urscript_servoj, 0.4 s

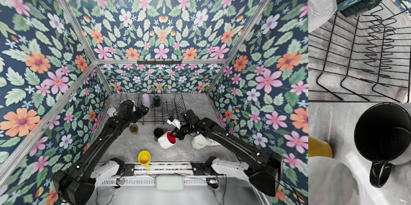R joints 37 72 59 -48 -33 -1, 180 -55 175, -1 67 -74, 73 -50 -46, 8. L joints -22 66 61 -32 13 -56, 315 138 244, 63 -48 -60, 17 -68 72, 94. Camera -48 64 801, 63 0 -77, -1 -100 0
servoj([0.6537, 1.2555, 1.0227, -0.8393, -0.5769, -0.0149]) # right
rq_move(234) # right
servoj([-0.3862, 1.1517, 1.0621, -0.5614, 0.2198, -0.9707]) # left
rq_move(2) # left

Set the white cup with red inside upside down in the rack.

servoj([0.5493, 1.1636, 0.8760, -0.4336, -0.8063, 0.3862]) # right
rq_move(255) # right
servoj([-0.3064, 0.8246, 0.7515, -0.2036, 0.5933, -1.1715]) # left
rq_move(0) # left
